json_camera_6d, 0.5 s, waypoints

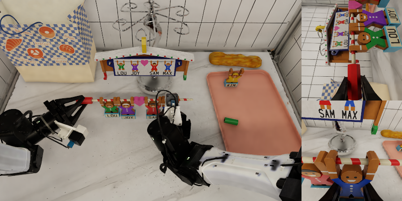R 61 36 688, 1 -57 82, 100 -2 -3, 37. L -210 4 668, 74 -56 38, 3 59 81, 20. Camera 714, 1 -56 -83
{"right": {"position": [0.061, 0.036, 0.688], "rotation": [-0.036, -0.824, -0.566, 0.999, -0.023, -0.031], "gripper": 0.037}, "left": {"position": [-0.210, 0.004, 0.668], "rotation": [0.674, 0.583, -0.453, 0.029, 0.591, 0.806], "gripper": 0.020}}

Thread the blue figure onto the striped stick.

{"right": {"position": [0.059, 0.037, 0.689], "rotation": [-0.034, -0.829, -0.559, 0.999, -0.021, -0.031], "gripper": 0.051}, "left": {"position": [-0.211, 0.004, 0.669], "rotation": [0.673, 0.587, -0.451, 0.028, 0.589, 0.808], "gripper": 0.000}}
